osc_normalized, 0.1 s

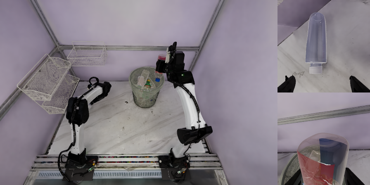R 467 -215 446, 92 15 -37, 9 -98 -20, 63. L 440 317 97, 17 71 -69, 78 -52 -34, 81. Camera -122 -56 880, 63 -2 -77, -1 -100 2

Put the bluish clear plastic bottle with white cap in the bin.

[0.103, 0.058, -0.150, -0.136, 0.002, 0.000, -0.24, 0.000, 0.000, 0.000, -0.006, -0.002, -0.002, -0.78]
